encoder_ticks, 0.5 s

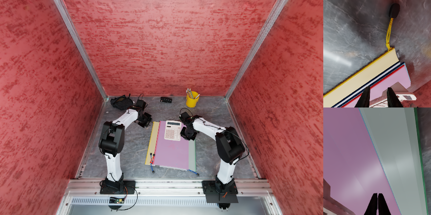R joints 29 109 74 -54 -2 57, 303 -136 37, 1 3 -100, -47 -88 -3, 0. L joints -15 115 85 -43 22 -71, 407 129 70, 17 -43 -89, 76 -52 39, 22. Camera -110 50 921, 62 -1 -78, 0 -100 1
2373,3284,2893,1437,2028,2692,0,1881,3351,3018,1556,2300,1239,22

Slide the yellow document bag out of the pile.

2365,3303,2883,1470,2032,2685,0,1833,3571,3357,1316,2122,998,28
